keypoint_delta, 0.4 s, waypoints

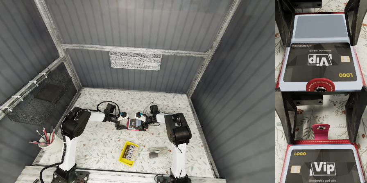R 17 820 449, -85 52 5, 7 1 100, 84. L -62 826 453, 88 47 -5, -6 1 -100, 87. Camera 843, 2 71 70, 100 -3 0

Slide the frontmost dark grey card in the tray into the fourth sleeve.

R496503500501504507501503498 L500503499499505498495507507
